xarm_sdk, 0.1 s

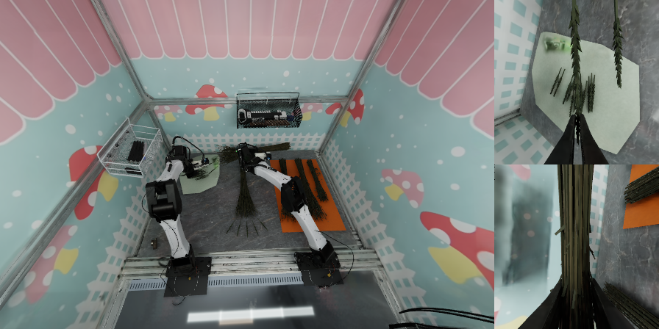R 579 -46 182, 86 -41 -32, -39 -10 -92, 37. L 494 328 103, 47 -17 -87, -84 -39 -38, 6. Camera -126 55 884, 65 -4 -76, -5 -100 2
right.set_servo_cartesian([578.9, -46.2, 181.5, -109.1, -14.1, -110.5])
right.set_gripper_position(338)
left.set_servo_cartesian([494.4, 328.4, 102.7, -156.6, -18.9, -73.1])
left.set_gripper_position(54)

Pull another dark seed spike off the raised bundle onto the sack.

right.set_servo_cartesian([580.6, -46.3, 181.1, -109.0, -14.1, -110.6])
right.set_gripper_position(0)
left.set_servo_cartesian([492.9, 325.8, 124.7, -153.9, -21.9, -74.5])
left.set_gripper_position(0)
